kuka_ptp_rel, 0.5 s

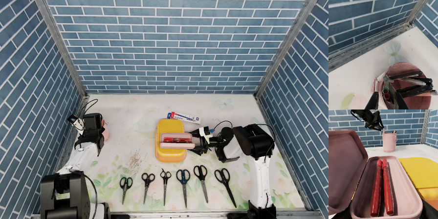R joints 12 134 48 86 -75 2, 354 -70 66, 6 100 -2, 100 -6 -2, 74. L joints 7 80 46 -6 -25 -41, 374 421 143, 64 49 -59, 74 -61 29, 19. Camera -118 78 887, 64 -2 -77, -1 -100 2

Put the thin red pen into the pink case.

R: GRIP(69.9)
L: PTP_REL {A1 0.24, A2 0.44, A3 -0.15, A4 0.81, A5 0.11, A6 0.39}
L: GRIP(16.3)
